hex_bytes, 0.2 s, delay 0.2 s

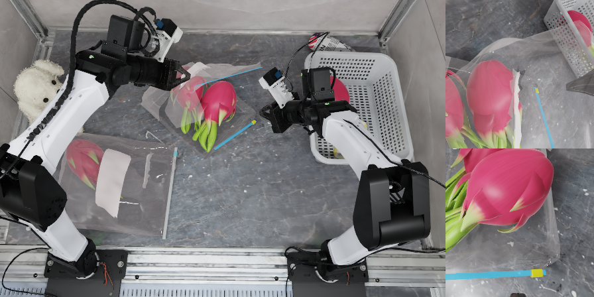R 118 788 430, -62 70 37, 69 25 68, 0. L -85 678 469, 68 65 33, 71 -48 -52, 2. Camera 909, 1 92 38, 100 -1 0

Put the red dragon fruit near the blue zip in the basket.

7FF8048008007FC803FFF8457CA7D77B47FE79DFFF
